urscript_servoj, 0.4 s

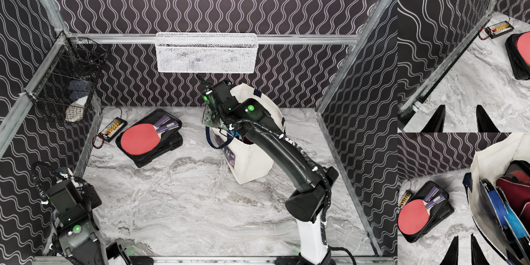R joints 44 118 134 -65 21 43, 416 6 302, 69 16 -71, -3 -97 -25, 15. L joints 35 32 37 -44 1 1, 185 429 196, 66 43 -62, 55 -83 0, 39. Camera -119 61 888, 62 -1 -78, 0 -100 1
servoj([0.7626, 2.0586, 2.3464, -1.1429, 0.3740, 0.7539]) # right
rq_move(214) # right
servoj([0.6056, 0.5515, 0.6509, -0.7623, 0.0241, 0.0136]) # left
rq_move(148) # left

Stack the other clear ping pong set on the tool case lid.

servoj([0.4724, 1.9336, 2.3796, -1.2971, 0.1278, 0.0177]) # right
rq_move(255) # right
servoj([0.6056, 0.5518, 0.6499, -0.7623, 0.0241, 0.0136]) # left
rq_move(146) # left
